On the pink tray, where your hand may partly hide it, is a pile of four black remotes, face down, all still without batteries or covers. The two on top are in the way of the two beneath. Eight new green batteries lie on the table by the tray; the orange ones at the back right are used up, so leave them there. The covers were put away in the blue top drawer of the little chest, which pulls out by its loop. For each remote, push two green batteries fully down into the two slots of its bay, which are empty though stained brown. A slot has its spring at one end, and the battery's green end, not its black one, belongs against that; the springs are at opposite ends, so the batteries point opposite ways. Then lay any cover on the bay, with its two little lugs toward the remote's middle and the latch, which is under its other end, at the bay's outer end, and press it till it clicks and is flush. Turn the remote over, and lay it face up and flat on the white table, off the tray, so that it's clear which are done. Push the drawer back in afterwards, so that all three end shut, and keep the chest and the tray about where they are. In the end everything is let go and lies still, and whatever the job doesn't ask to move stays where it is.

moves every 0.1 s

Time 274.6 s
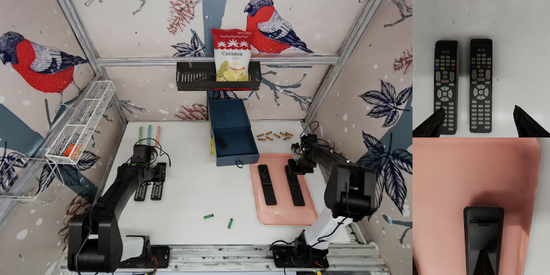C550 R606713369501598519600499499000 L440697356500589546600500501080

R500517497497500500500
R500517496496500500500
R499517495495500500500
R499519493494500501500
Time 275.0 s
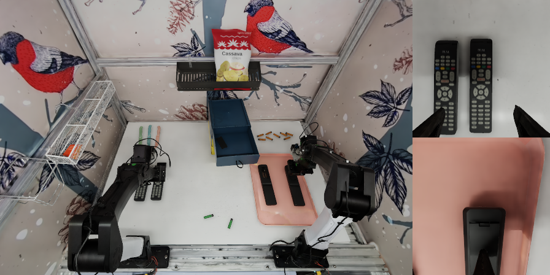C550 R606714369501598519600499499000 L440697356500589546600500501080

R499521492493500501500
R499522490493500501500
R499521490493500501500
R498523489492500501500
R498526487492500501500
R498528486491500501500
R500500500500500500500
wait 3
R500497500500500500540
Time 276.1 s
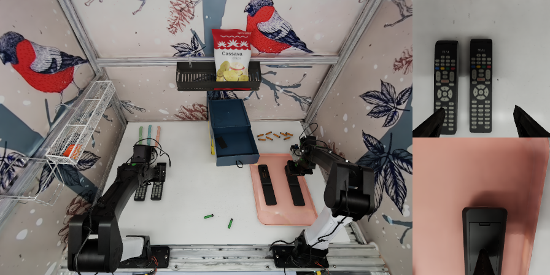C550 R606715369501598519600499499007 L440697356500589546600500501080

R500492500500500500540
R500487499499500500525
R500483500
R501484494503500500527
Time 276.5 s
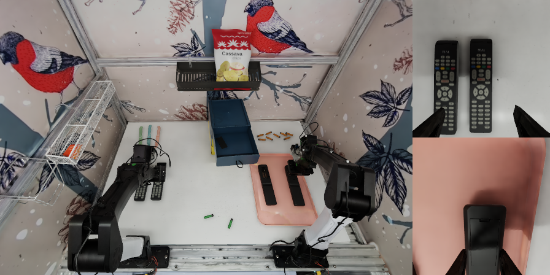C550 R606713368501598519600499499046 L440697356500589546600500501080

R501488488507501500527
R500496482508501500514
R500503485508501500500
R500510495507500500500
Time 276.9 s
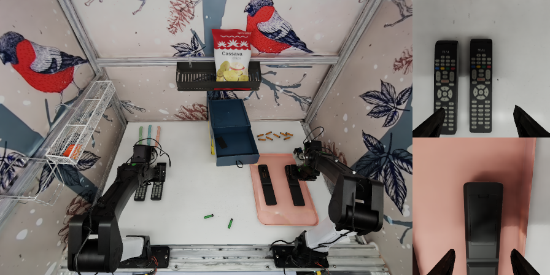C550 R606712361502597524600499498066 L440697356500589546600500501080

R501513502506500500500
R501512506505500500500
R501510508504500500500
R501509507
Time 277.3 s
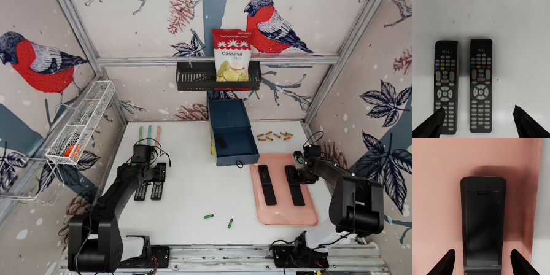C550 R606715361502596528600499498066 L440697356500589546600500501080

R500511506
R500514503
R500516502
R499515502
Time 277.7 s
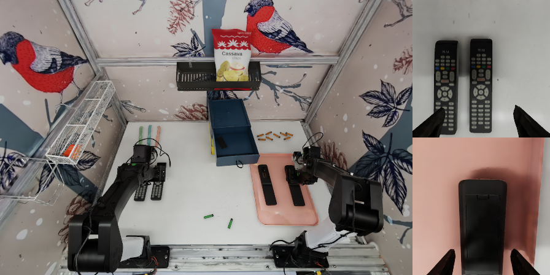C550 R606717362502596529600498498066 L440697356500589546600500501080

R500511502
R500508502
R499507501
R499507500
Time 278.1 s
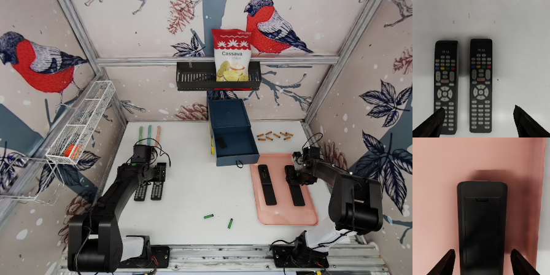C550 R606718362502595530600498498066 L440697356500589546600500501080

R499508500
R499507499
R499504500
hold
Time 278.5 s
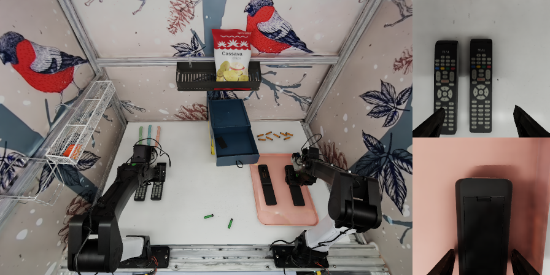C550 R606720362501596529600499498066 L440697356500589546600500501080

hold
hold
R500500500500500500465
R500499501500500500465
